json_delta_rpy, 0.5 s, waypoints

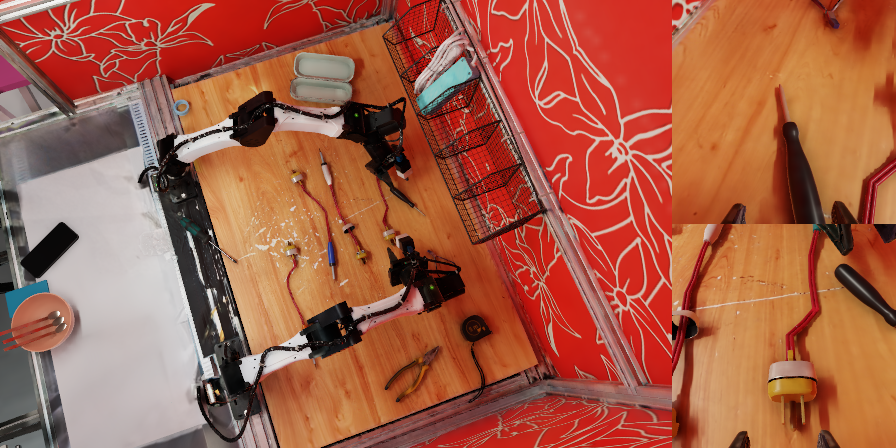R 501 -131 50, -2 86 -50, 100 0 -5, 34. L 576 47 51, 29 -76 -58, -94 -34 -3, 43. Camera 246 -350 1400, 9 24 -97, 94 -33 1

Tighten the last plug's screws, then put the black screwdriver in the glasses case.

{"right": {"position": {"x": -89.7, "y": -19.4, "z": -0.6}, "rotation": {"roll": -0.5, "pitch": -1.1, "yaw": 0.0}, "grip": 0.46}, "left": {"position": {"x": -2.8, "y": -4.0, "z": -8.0}, "rotation": {"roll": -0.7, "pitch": 2.6, "yaw": 0.6}}}
